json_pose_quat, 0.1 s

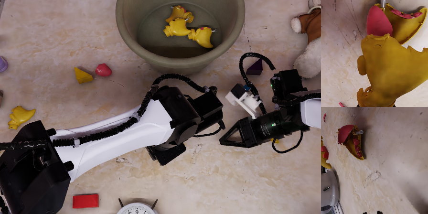R 244 -123 48, -13 80 -58, 33 -52 -79, 11. L 226 52 87, 15 27 -95, -78 -55 -29, 22. Camera -7 -1 850, 39 4 -92, 2 -100 -4
{"right": {"position": [0.244, -0.123, 0.048], "rotation": [0.458, -0.870, -0.180, -0.020], "gripper": 0.011}, "left": {"position": [0.226, 0.052, 0.087], "rotation": [0.160, -0.880, 0.446, -0.007], "gripper": 0.022}}

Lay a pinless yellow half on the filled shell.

{"right": {"rotation": [0.459, -0.870, -0.181, -0.021], "gripper": 0.010}, "left": {"position": [0.231, 0.042, 0.078], "rotation": [0.163, -0.882, 0.441, 0.016], "gripper": 0.016}}
